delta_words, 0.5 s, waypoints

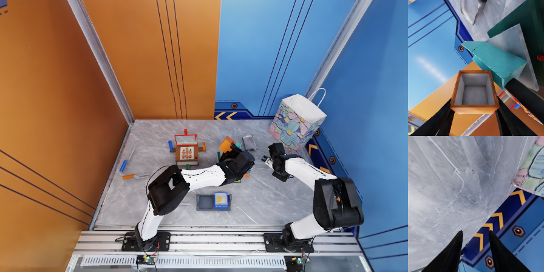R 423 799 425, 52 81 26, 53 -55 65, 43. L 125 701 504, -2 34 94, -56 78 -29, 62. Camera 879, 0 76 64, 100 0 0

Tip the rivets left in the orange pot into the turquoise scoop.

R left 123 up 27 near 102 tipnear 13 ccw 25 tipleft 24 open 1 L left 43 up 34 away 20 tipnear 21 tipright 39 close 41
